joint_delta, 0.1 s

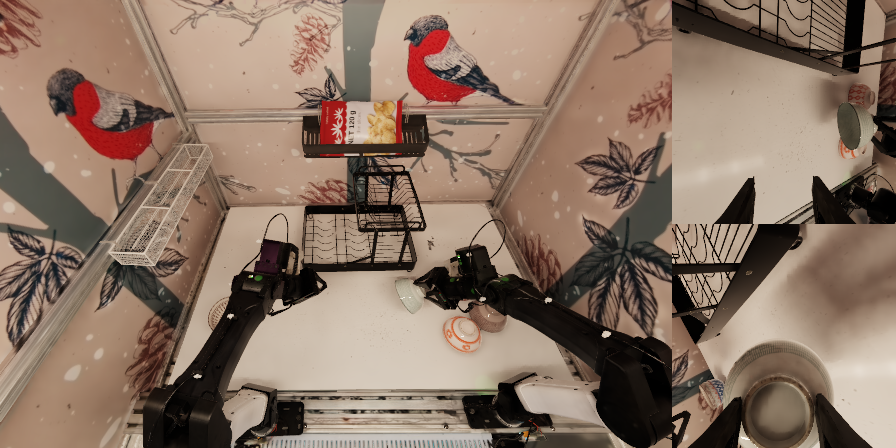R joints 18 73 44 -23 -24 62, 287 -139 116, 39 56 -73, -44 -58 -68, 47. L joints -12 67 54 -43 29 -31, 270 164 173, 36 -55 -75, 5 -79 61, 38. Camera -107 112 855, 66 -1 -75, -3 -100 -2

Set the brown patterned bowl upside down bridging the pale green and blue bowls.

R525508536436609464455 L541496510395426595501
